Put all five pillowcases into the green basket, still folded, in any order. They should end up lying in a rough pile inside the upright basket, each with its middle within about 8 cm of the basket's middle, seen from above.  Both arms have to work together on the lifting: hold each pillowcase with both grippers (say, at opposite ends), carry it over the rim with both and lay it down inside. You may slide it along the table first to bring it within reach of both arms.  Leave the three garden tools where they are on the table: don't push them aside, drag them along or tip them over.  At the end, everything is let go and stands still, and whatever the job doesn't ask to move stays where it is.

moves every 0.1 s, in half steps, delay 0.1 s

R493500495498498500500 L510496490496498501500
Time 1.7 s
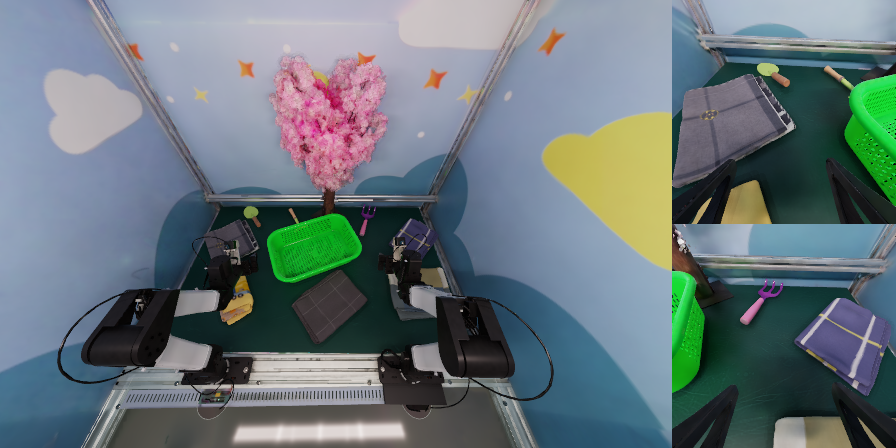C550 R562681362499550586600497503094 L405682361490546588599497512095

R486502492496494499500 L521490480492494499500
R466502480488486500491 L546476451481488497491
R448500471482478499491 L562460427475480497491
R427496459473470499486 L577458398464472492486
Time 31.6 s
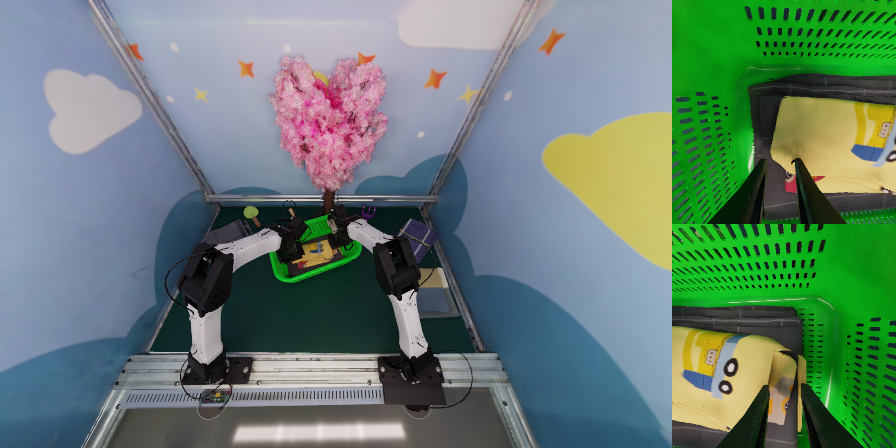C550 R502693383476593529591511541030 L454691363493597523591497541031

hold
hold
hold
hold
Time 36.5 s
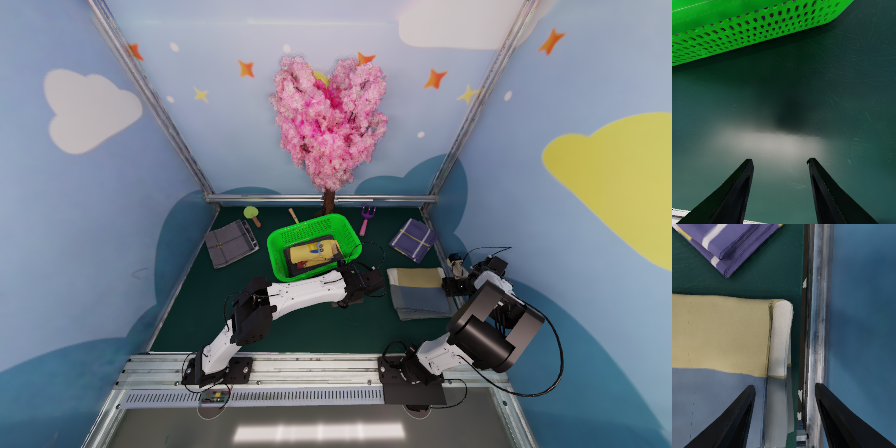C550 R617690330508592538599490505059 L507686320490596528598505519060

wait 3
R507508503500498500500
R511518506500496502500
R511532506
R511548506
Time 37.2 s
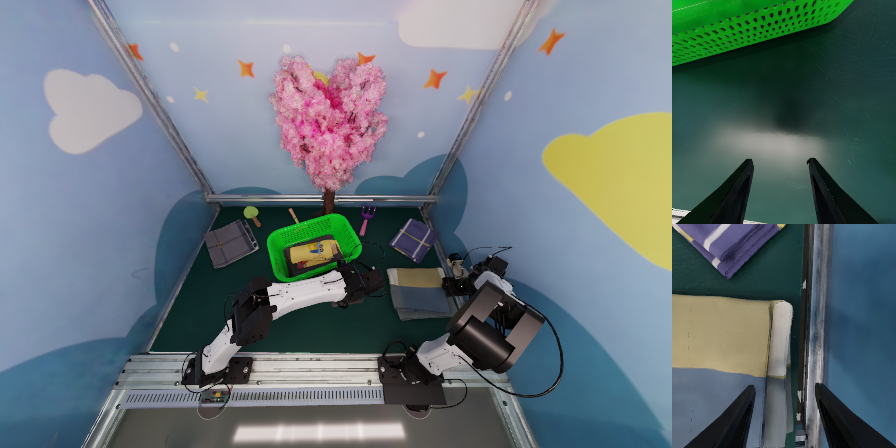C550 R617690330508592538599489506059 L507686320490596528598505519060

R509556504
R505558503
R502552500
R502542502
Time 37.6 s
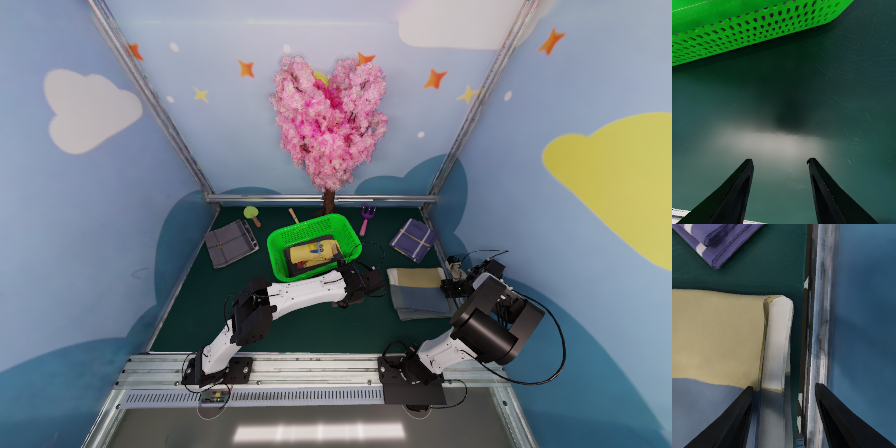C550 R618695331507592539599490507059 L507686320490596528598505519060

R502536500498498500460
R499536494496498501460
R499534492494500501460
R500532490492500501479
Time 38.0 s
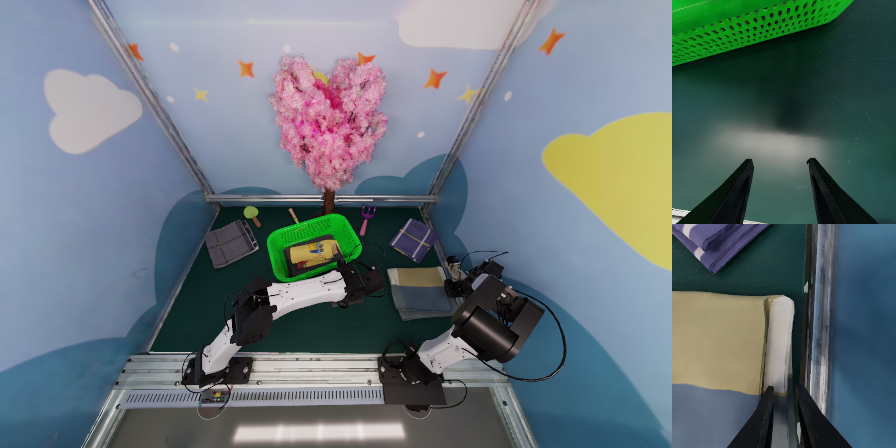C550 R618696332507591542599489507010 L507686320490596528598505519060

R498530488493500503491
R498530488493500503491
R498528488493500503491
R486516490493500503491
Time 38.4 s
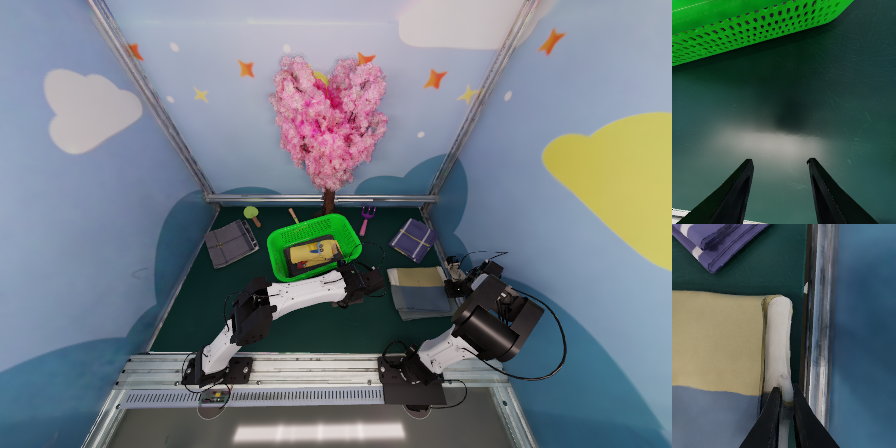C550 R618697333507590542599488508010 L507686320490596528598505519060

R474502493491498504491
R454504494491496504491 L500502500
R433504492491494504491
R401504492493490503491 L500506500
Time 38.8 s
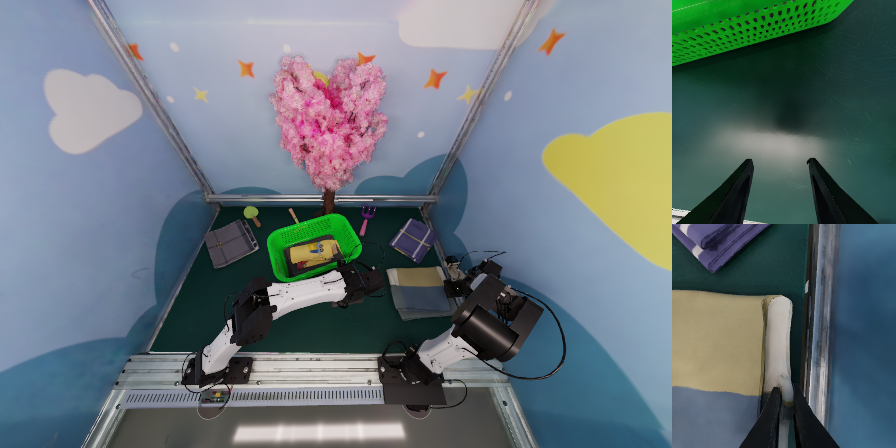C550 R617697333508591542599487509010 L507686320490596528598505519060

R384504489493490505491 L500508500
R375504487493492505491 L500510500
R377504486493496505491 L498512498
R381504482495500505491 L496514499
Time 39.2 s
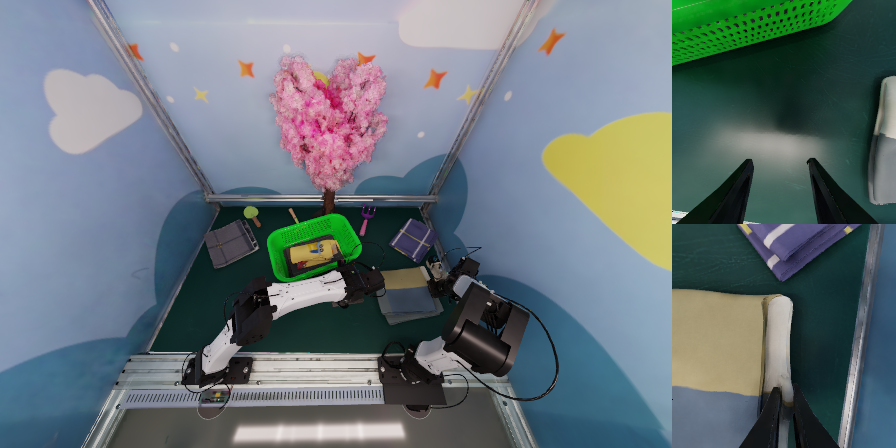C550 R600697334504591541598487518010 L508686321491596528598504519060

R384504479495504505491 L495514497
R390504476495508505491 L493516497
R392504475495510505491 L491518496
R410504474494512503491 L491518496
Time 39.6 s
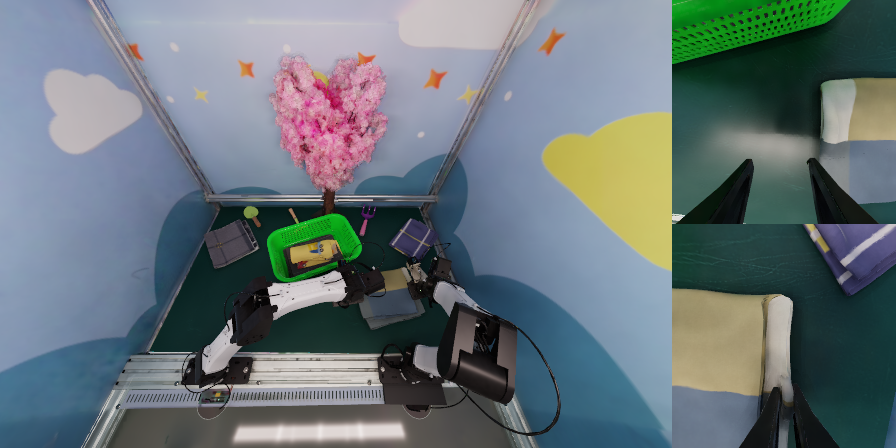C550 R580697332502591541596487523010 L508687321492596528598503519060

R424502475494514503491 L491516496
R453502478494516503491 L493512497
R470502479494516503491 L493512497
R488502482494514501491 L491512496
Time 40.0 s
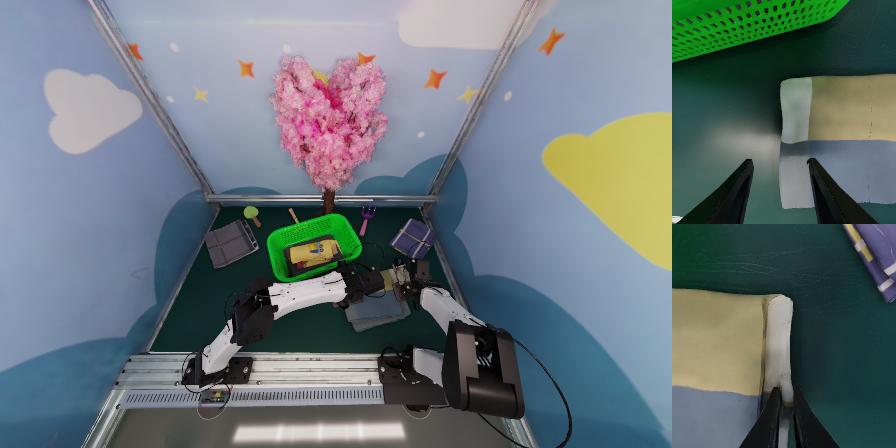C550 R568697331502591541597488522010 L508687321491596528598503519060

R493502485496510501491 L493510497
R497502486496508501491 L495506497
R497502486496506501491
R497502486
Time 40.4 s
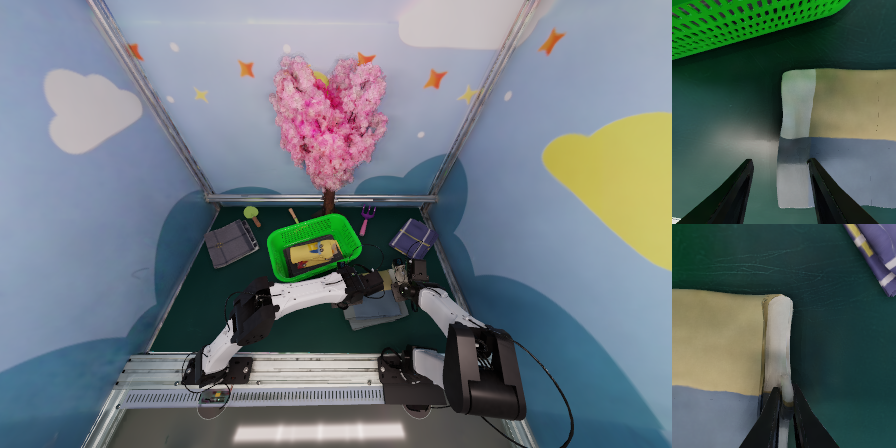C550 R567697330503591541597488519010 L507689320490596528598505519060

R497502486
R497502486
R498502490
R499502492
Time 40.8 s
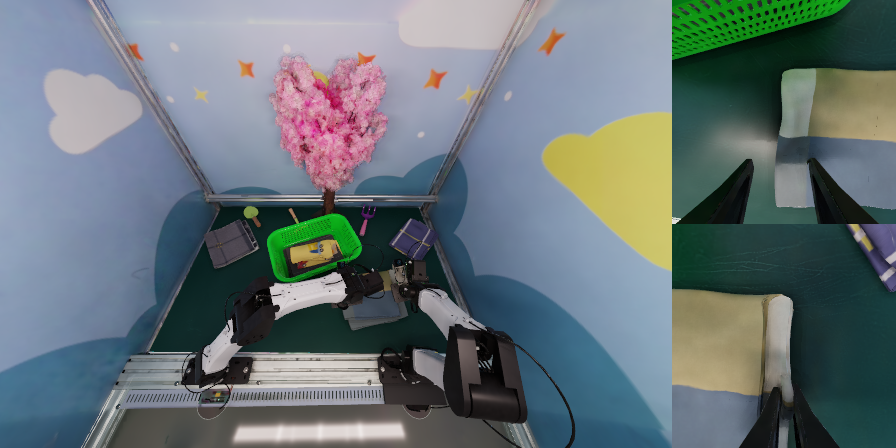C550 R567697329503592540598489517010 L507689320490596528598505519060

R499502496
R499502496
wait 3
L496512499502500502500
L491526498
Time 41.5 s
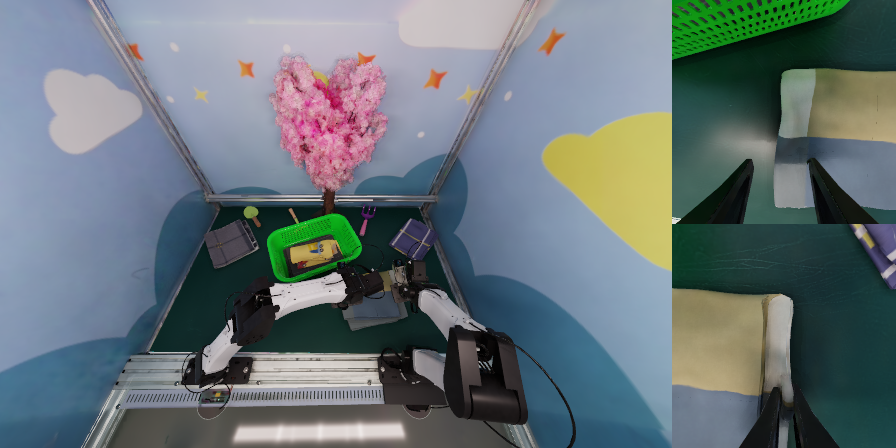C550 R567697329503592540598489517010 L507689320490596528598505519060

L493542497
L500548502
L509538506503498495500
L512534508
